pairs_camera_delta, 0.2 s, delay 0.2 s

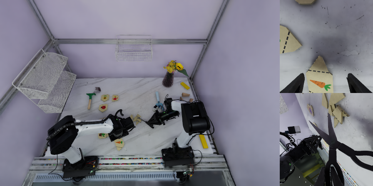R 69 202 877, -86 45 22, 49 66 57, 8. L -145 288 876, -11 46 88, 90 -33 28, 72. Camera 904, 0 -62 -79

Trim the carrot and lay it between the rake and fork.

R: position x=+0 y=+0 z=+0 rotation rx=+0.0 ry=+0.1 rz=-0.1 grip=-8 | L: position x=-4 y=+13 z=-18 rotation rx=-0.6 ry=-2.2 rz=-3.0 grip=+1
